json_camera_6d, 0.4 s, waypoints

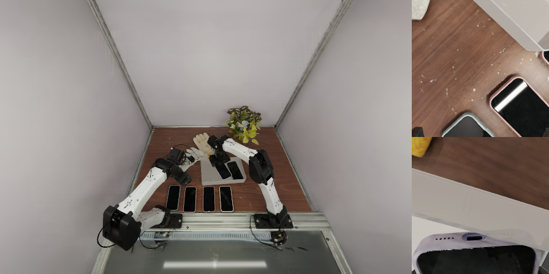R 93 189 936, 1 66 75, 93 -28 23, 78. L -128 231 795, 23 44 86, 71 53 -46, 94. Camera 893, -1 -65 -76
{"right": {"position": [0.093, 0.189, 0.936], "rotation": [-0.367, -0.692, 0.621, 0.930, -0.283, 0.234], "gripper": 0.078}, "left": {"position": [-0.128, 0.231, 0.795], "rotation": [0.663, -0.724, 0.191, 0.711, 0.529, -0.464], "gripper": 0.094}}

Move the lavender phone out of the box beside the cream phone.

{"right": {"position": [0.126, 0.191, 0.859], "rotation": [-0.499, -0.638, 0.587, 0.866, -0.392, 0.311], "gripper": 0.056}, "left": {"position": [-0.128, 0.232, 0.795], "rotation": [0.663, -0.724, 0.191, 0.711, 0.528, -0.465], "gripper": 0.094}}
